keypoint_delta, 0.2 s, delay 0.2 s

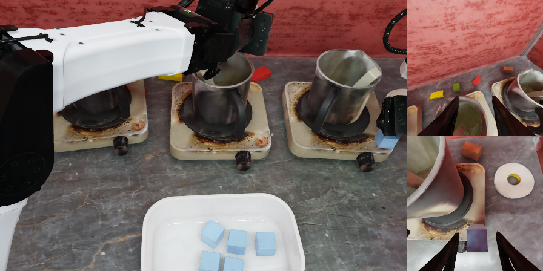R 377 497 487, 2 81 58, 100 0 -3, 55. L 86 357 588, 31 41 86, 94 -1 -34, 48. Camera 599, 2 74 67, 100 -2 0

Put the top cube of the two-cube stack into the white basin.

R499509499496501499505502498 L500500500504500498496500502
